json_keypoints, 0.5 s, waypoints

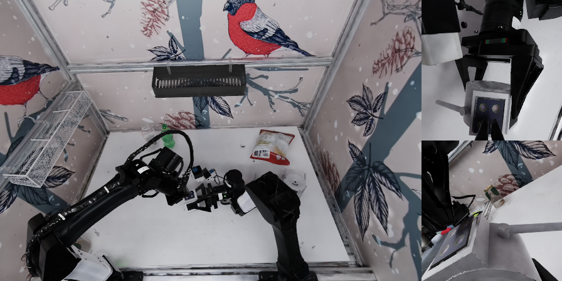R 257 34 125, -26 97 0, 78 20 -59, 78. L 252 49 193, 17 -42 -89, -92 -39 1, 5. Camera -97 -62 895, 65 2 -76, 0 -100 -3
{"right": {"points": [287.3, -81.9, 125.6, 218.4, 24.1, 153.8, 294.8, 44.0, 96.3]}, "left": {"points": [231.8, 99.9, 299.9, 240.3, 44.1, 193.2, 263.4, 53.8, 193.0]}}

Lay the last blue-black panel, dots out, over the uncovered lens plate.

{"right": {"points": [287.2, -82.0, 125.5, 222.8, 25.1, 150.3, 289.9, 42.8, 99.8]}, "left": {"points": [236.5, 98.2, 296.8, 244.3, 39.6, 191.5, 268.5, 49.7, 191.0]}}
